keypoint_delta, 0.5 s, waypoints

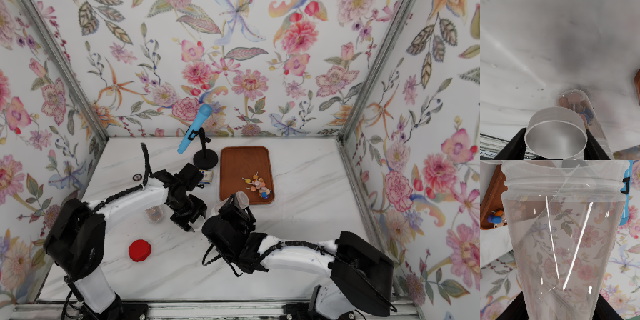R -1 698 414, 7 26 96, -66 -71 24, 54. L -141 803 398, 27 96 -1, 55 -15 82, 55. Camera 894, 0 76 64, 100 0 0

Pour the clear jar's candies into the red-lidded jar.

R498505499489489503510520495 L500499499491502488509498514
